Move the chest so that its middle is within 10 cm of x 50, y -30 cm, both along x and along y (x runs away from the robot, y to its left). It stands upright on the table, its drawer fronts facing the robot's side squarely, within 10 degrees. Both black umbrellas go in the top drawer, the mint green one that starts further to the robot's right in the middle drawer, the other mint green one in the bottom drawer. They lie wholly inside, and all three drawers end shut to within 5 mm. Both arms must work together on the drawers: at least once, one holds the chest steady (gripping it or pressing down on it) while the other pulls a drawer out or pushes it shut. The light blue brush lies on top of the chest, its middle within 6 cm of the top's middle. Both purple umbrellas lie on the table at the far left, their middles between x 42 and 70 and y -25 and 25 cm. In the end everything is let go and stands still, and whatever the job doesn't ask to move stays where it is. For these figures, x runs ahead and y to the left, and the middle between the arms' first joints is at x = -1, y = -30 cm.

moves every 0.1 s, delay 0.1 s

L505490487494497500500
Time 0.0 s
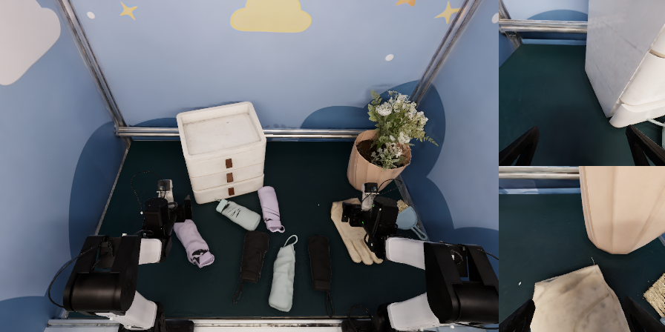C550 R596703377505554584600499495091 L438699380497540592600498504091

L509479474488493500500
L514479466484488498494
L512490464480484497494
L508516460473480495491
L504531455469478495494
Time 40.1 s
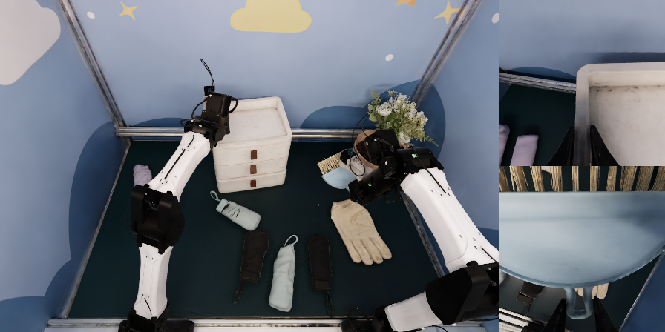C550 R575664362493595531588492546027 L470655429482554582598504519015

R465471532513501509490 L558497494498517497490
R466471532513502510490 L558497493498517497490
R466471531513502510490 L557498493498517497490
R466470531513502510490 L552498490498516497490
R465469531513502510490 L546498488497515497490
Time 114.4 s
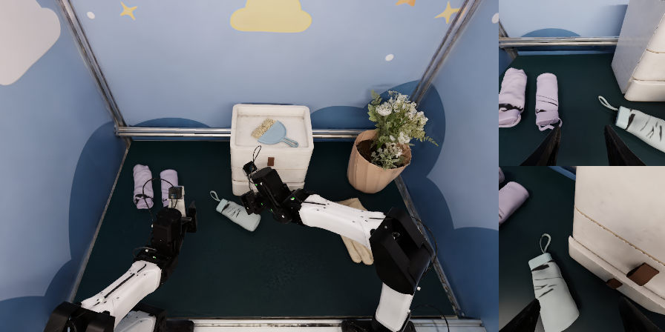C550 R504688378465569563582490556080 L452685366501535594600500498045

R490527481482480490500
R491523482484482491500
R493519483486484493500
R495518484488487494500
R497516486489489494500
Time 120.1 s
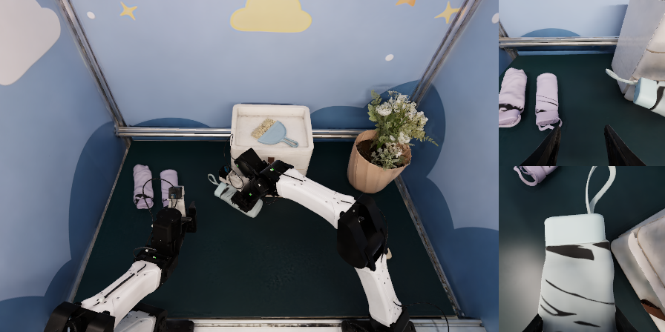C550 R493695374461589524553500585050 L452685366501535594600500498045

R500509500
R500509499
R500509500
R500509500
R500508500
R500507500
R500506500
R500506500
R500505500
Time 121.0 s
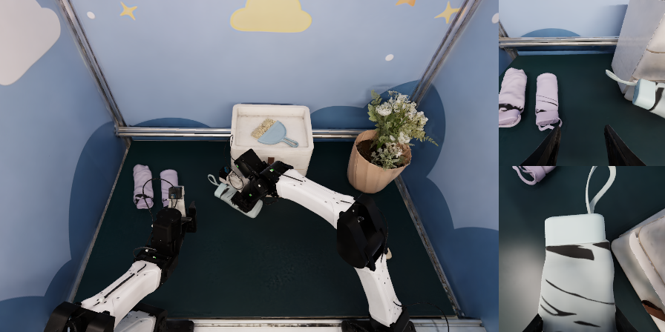C550 R493696374461589524553500585050 L452685366501535594600500498045

R500503499
R501501499
R501500500
hold
hold
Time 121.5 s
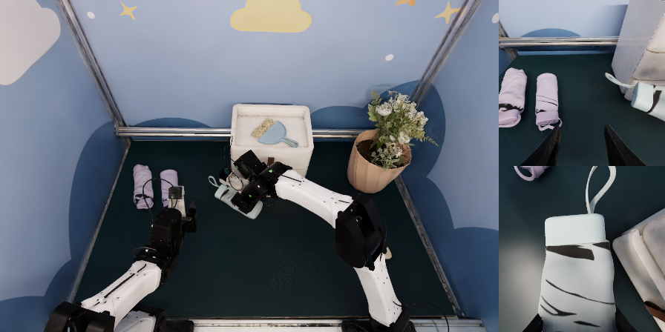C550 R493697374462590523553500585050 L452685366501535594600500498045

hold
R514497500502496500490 L513505503
R529495499503493499490 L525509506501500500500
R542491499505490499490 L535512509503499500500
R546476503509489501490 L532506513506497499500
R541463506512487504490 L530499515509495498500
R536462506513486505490 L529495517510494497500
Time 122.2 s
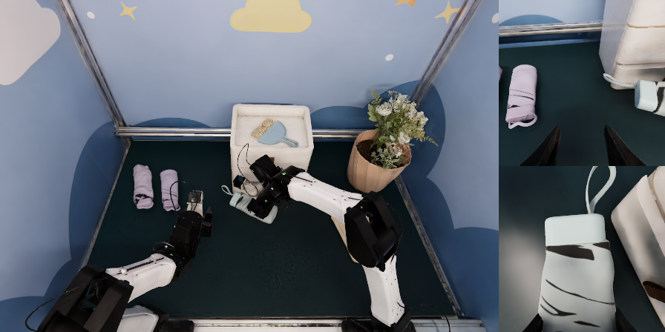C550 R510702373465592520546498589050 L466695367505540592600503493045

R535468504512485504490 L530495516510494497500
R537475501511485502490 L530497516509493497500
R539478500510485501490 L529499515509493497500
R540478501510485501490 L530502514508494497500
R539477502510485501490 L529504512507494497500
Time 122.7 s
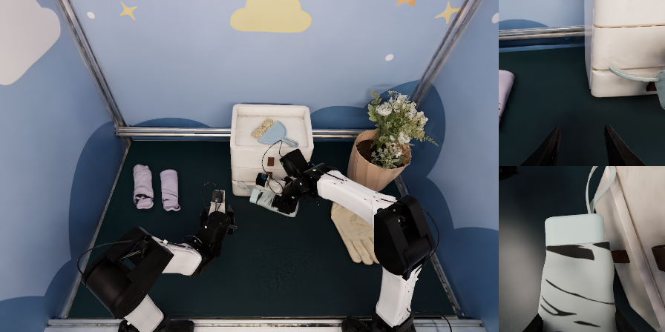C550 R525698374462590522535491593050 L480698372505535594600503493045

R539477502510485501490 L529505512507494497500
R539478501510486501490 L530505512506495497500
R539480498509486501490 L530507511506495498500
R539481497508486500490 L530509510505495498500
R539482497508486500490 L530511510505495499500
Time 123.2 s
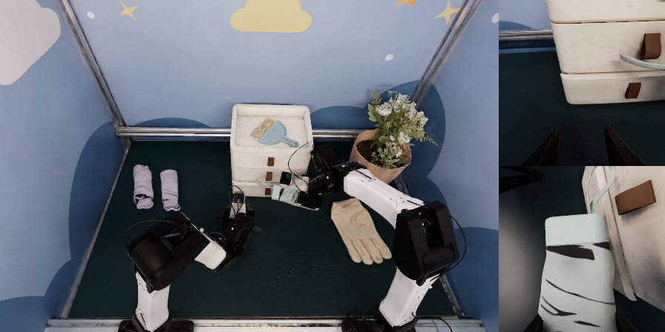C550 R543694378459587527523482596050 L496703376505530595600502494045

R539483496507486500490 L529512509504495499500
R537484494507486500490 L527512509504495499500
R524486491505488500490 L516509506503496500500
R518486490504489501490 L513509505502496500500
R515487490503490501490 L511510504502496501500
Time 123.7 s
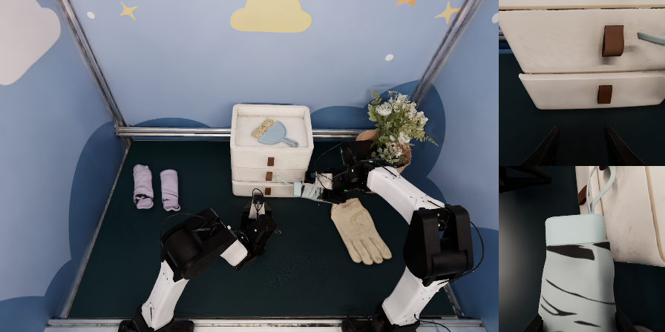C550 R560692382459586530513473595050 L510707380505526596600501495045

R515487490502491502490 L513510505502496500500
R515486491502493501490 L512512502501497501500
R512485492502494501490 L508511501500497501500
R507485492502494502490 L505510501500497501500
R505484493502495502490 L503510501500497502500
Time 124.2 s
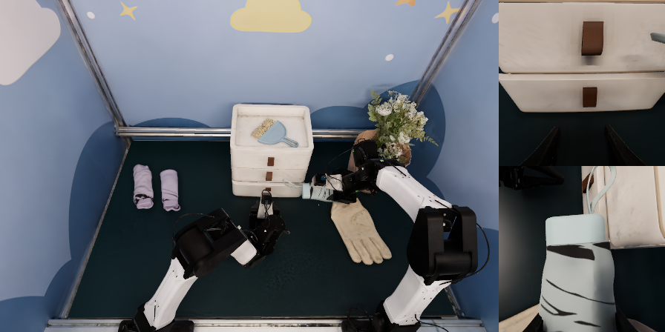C550 R567692381458586530506470595050 L517708382504523597600499496045

R505483494502495503490 L502512500500497503500
R505483495502496503490 L502513500499497503500
R505483495502496503490 L503513500499497503500
R502483496502497502490 L501511499499498503500
R499483495502497502490 L498511498499498503500
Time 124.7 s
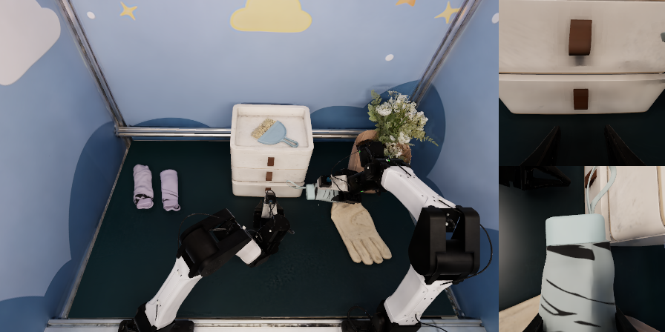C550 R570692381457585530503469595050 L520709383504522598600498497045

R497483496501498503490 L495512497499498504500
R497483495501498503490 L494511498499498504500
R497483495501498503490 L495511498499498503500
R497483496501498503490 L495510498499498503500
R497484496 L496508498499498503500
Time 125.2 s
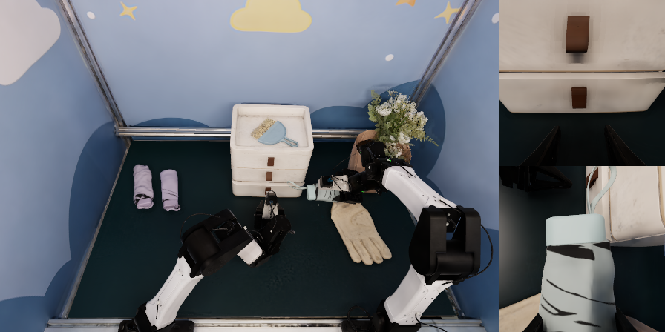C550 R570691381456585529502469595050 L520710383503522597600499497045

R498487497 L497505498
R498493498 L498502499
L498502499
R500502500 L499502500
R500503500 L499502500
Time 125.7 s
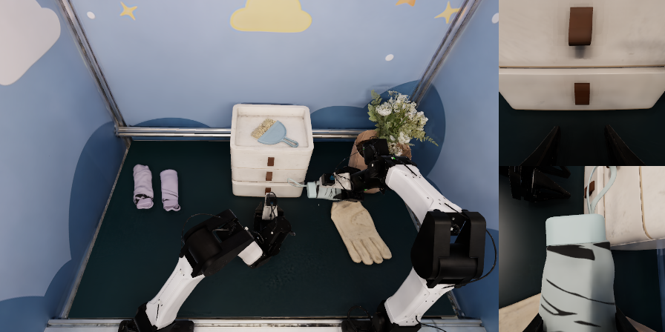C550 R570687380454584530501467594050 L519711383501522597600501499045

R501502501 L499502500
R500502501 L499502500
R500502501
R500502501
R500502501
R501502501
R501502501
R500502501 L500500510
R500502501 L501500520
R500502501 L502499527
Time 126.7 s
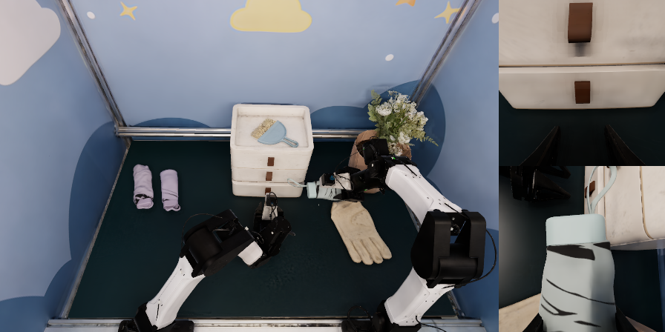C550 R570687380454584529501467595050 L519712384501523597600502499045

R500502501 L502496531
R500502501 L503496526
R501502501 L505497520
R500502501 L505498517
R500502500 L504498516
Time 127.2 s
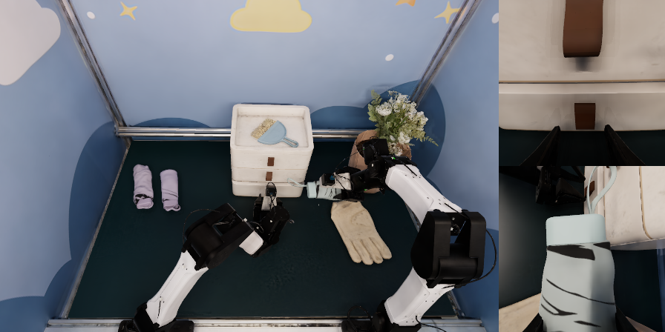C550 R570687380454583530501467594050 L519712392500523597600502500045

R500502500 L503497512
R500502500 L503496509
R501502500 L503496505
R501502499 L504496504
L504495504
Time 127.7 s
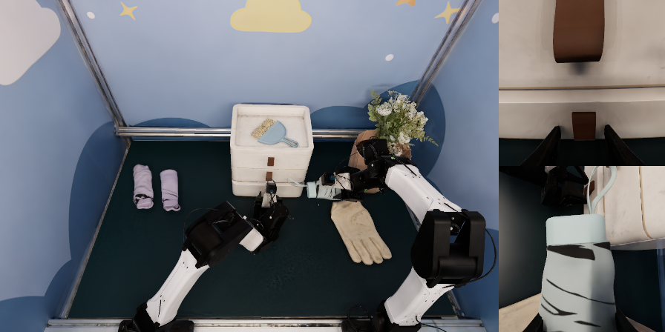C550 R570687380454583530501467594050 L519713395500524597600503499045

L503495504
L503496504
L501498503
L500498502500500499462
L500499501500500499462
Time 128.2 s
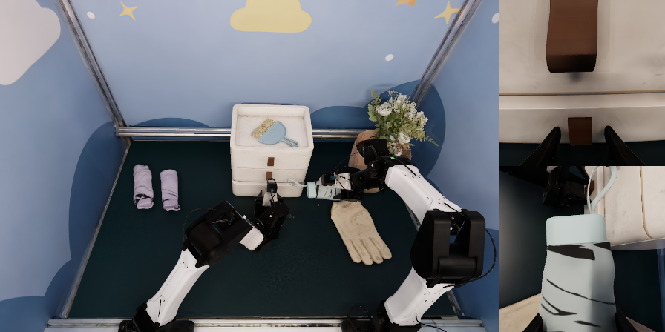C550 R570687380454584530501467594050 L520712396501523597600502498036

L500499501500500499482
L501499500500501499488
L501499500500501499488
L500499500500500499488
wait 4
L500499494
L500499487
L500499474
L498500462
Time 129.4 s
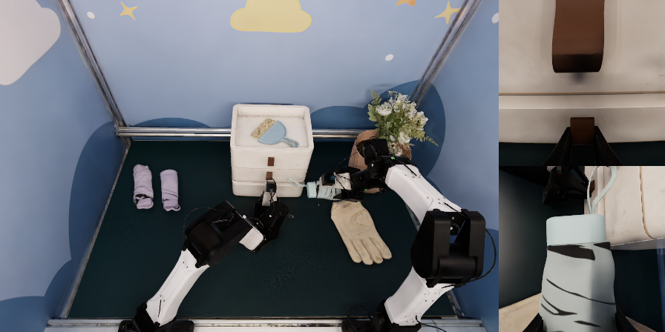C550 R570687380454584530501467594050 L520712395501523597600501499020

R485500499 L498500454
R470500498499499500490 L497499453
R458498498498499500490 L497499454
R449496498499498500490 L496498454
R451495500499499500490 L496498454
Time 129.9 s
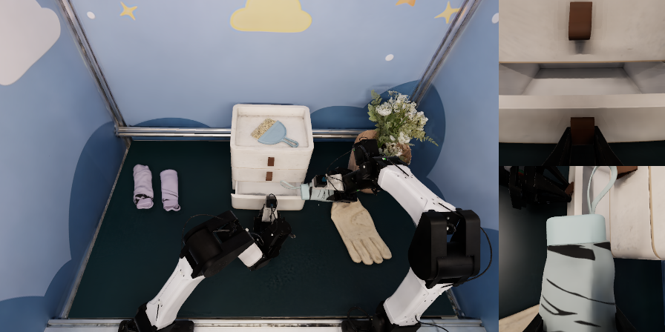C550 R562688378454584527498469595050 L519712379502523597600500498020

R454494503500499501490 L496498454
R455493506502499501490 L496498457
R453491508503498502490 L496498459
R452491510504499502490 L496497472
R453492512504500502490 L497497483
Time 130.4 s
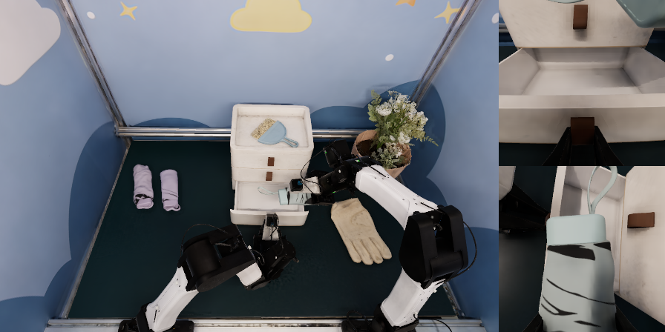C550 R542688375452585521491471595050 L519712363502523597600500498020

R466492513504502502490 L497497491
R471494517504506501490 L497497493
R476495520504508501490 L497497493
R475495522504508501490 L497497493
R476495521504508501490 L497497494
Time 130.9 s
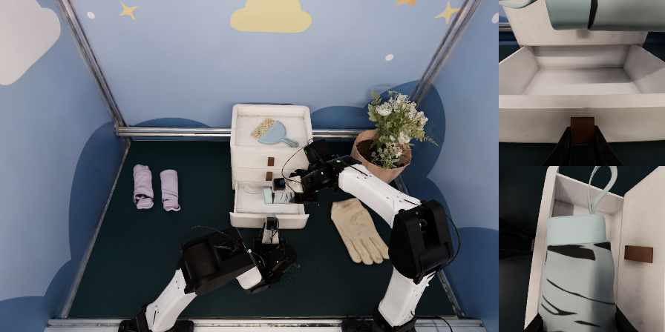C550 R532690377453585523493471595050 L519712362502523597600500498020

R479493519504507502490 L497498497
R481492517504506502490 L498499499
R483492516504505502490 L498499501
R483492516504505502490 L498499501
R483492515504505502490 L498499501
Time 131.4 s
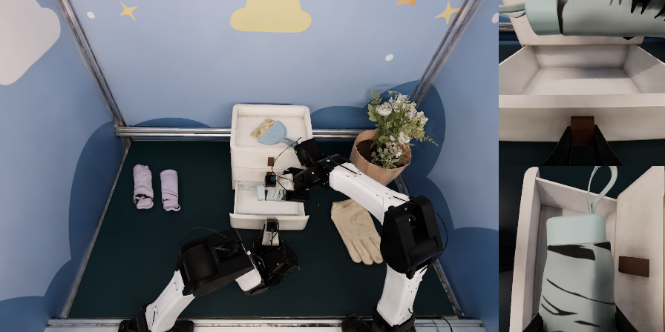C550 R528691380455586525497471596050 L519711361502523597600500498020

R482492515504504502490 L498499500
R484491514505504502490
R486491513505503502490
R489491511504502502490
R490491510504502502490
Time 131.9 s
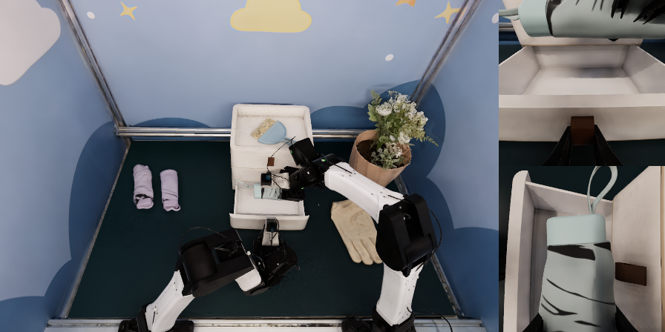C550 R526691381456586526500471596050 L519711360502523597600500498020

R490491510504501502490
R490491510504501502490
R491491509504501502490
R494494506503501502490
R497497503
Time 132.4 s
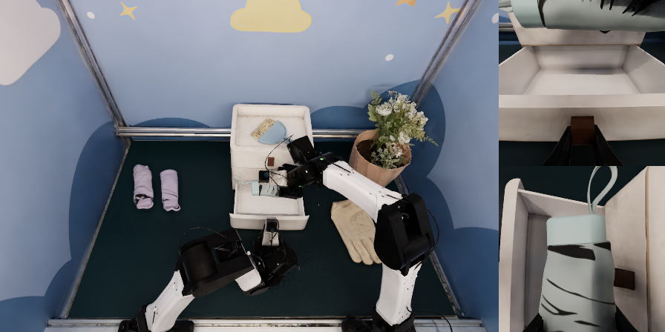C550 R524689384455585529501468595050 L519711360502523597600500498020

hold
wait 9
R500512498498499500490
R499524496496499500490
R499535496496499500490
R500545494495499499490
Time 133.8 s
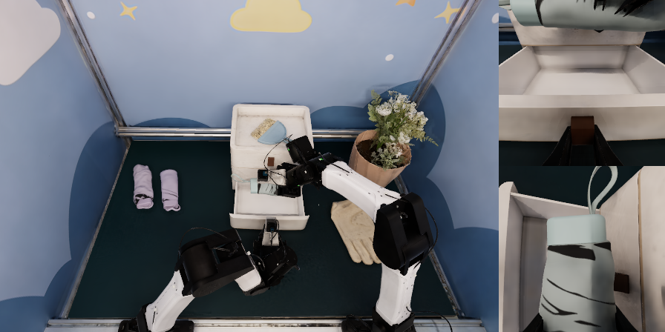C550 R523691385455584531503467594050 L519711360502523597600500498020

R504546493496499500490
R506541495
R509533496
R511528499
R509525499
